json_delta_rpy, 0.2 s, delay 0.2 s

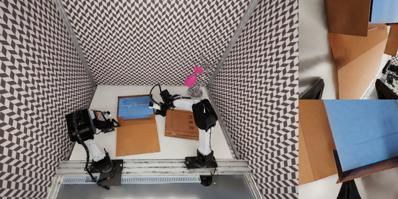R 359 -39 53, 8 49 -87, 98 -20 -2, 0. L 253 276 42, 14 -73 -67, 3 -67 74, 79. Camera -172 59 889, 63 -4 -78, -4 -100 2

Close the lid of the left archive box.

{"right": {"position": {"x": -0.2, "y": 2.0, "z": 1.0}, "rotation": {"roll": 0.7, "pitch": 0.1, "yaw": 0.3}}, "left": {"position": {"x": -0.2, "y": 0.0, "z": -0.4}, "rotation": {"roll": -0.1, "pitch": 0.2, "yaw": -0.1}, "grip": 0.86}}
